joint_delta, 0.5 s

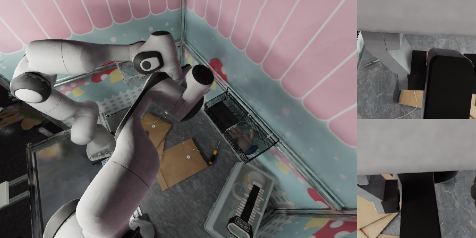R joints 28 -3 5 -103 21 111 -22, 456 65 503, -2 38 -93, 100 9 1, 21. L joints -24 -17 7 -119 -19 111 115, 466 110 494, 6 -37 -93, -99 -14 -1, 55. Camera 232 -302 1087, 25 44 -86, 87 -49 0

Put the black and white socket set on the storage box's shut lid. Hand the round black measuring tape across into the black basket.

R498502500504500501502479 L500500502508499486500499
